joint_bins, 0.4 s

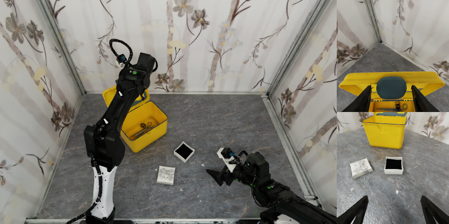R joints 24 50 10 13 -23 -12, 229 -131 104, 58 68 -44, 76 -65 -1, 88. L joints -17 123 132 -62 -40 -42, 529 254 288, 64 50 -58, 61 -79 0, 66. Camera -137 79 879, 64 -1 -77, -1 -100 1

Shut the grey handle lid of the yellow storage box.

128 128 128 128 128 128 237 128 129 129 128 128 128 178
